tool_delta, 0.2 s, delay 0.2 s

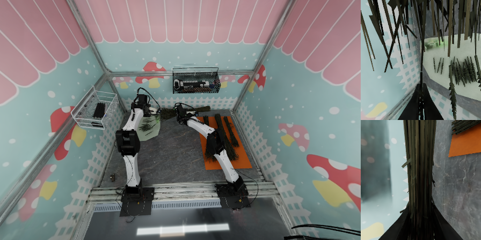R 55 716 704, 21 47 86, 10 86 -50, 36. L -257 702 688, -3 77 64, -6 63 -77, 5. Camera 884, 1 76 65, 100 -2 0

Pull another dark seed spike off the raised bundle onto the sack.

R515501507498504498464 L458518500489506488495
